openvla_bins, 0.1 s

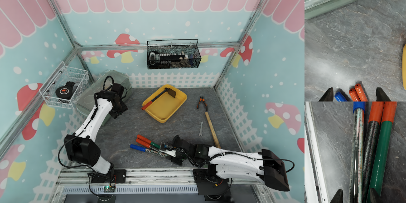R 98 328 770, -56 38 74, 27 -76 59, 31. L -208 75 810, -5 40 92, 75 -59 30, 53. Camera 882, 0 -62 -78

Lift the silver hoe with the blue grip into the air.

129 131 132 126 132 125 84 128 128 128 128 128 128 143
